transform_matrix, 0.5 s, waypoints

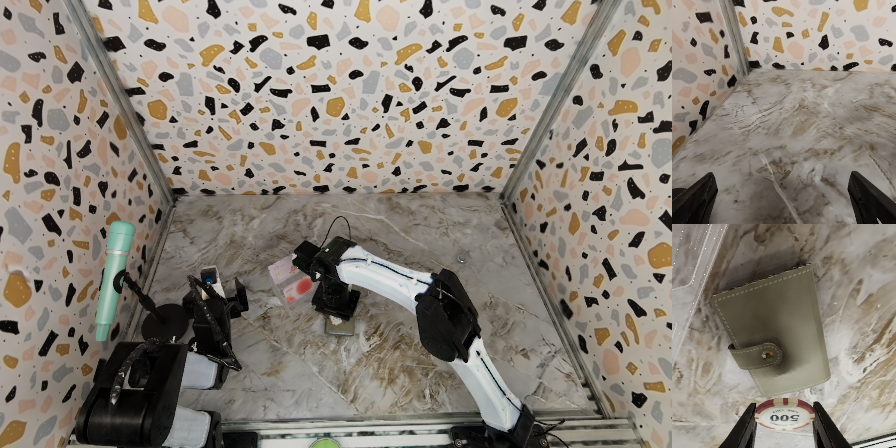R 276 32 66, -5 -5 -100, -36 -93 6, 39. L 338 332 114, 94 25 -25, 24 -97 -6, 92. Camera -129 60 893, 65 -3 -76, -3 -100 2
right matrix: 0.931 -0.362 -0.051 0.276 -0.364 -0.930 -0.049 0.032 -0.030 0.064 -0.998 0.066; gripper: 0.039
left matrix: 0.260 0.239 0.935 0.338 0.006 -0.969 0.246 0.332 0.966 -0.059 -0.253 0.114; gripper: 0.092

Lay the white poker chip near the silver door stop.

right matrix: 0.994 0.036 0.100 0.423 0.037 -0.999 -0.008 -0.126 0.099 0.012 -0.995 0.087; gripper: 0.034
left matrix: 0.259 0.239 0.936 0.338 0.006 -0.969 0.246 0.332 0.966 -0.058 -0.253 0.114
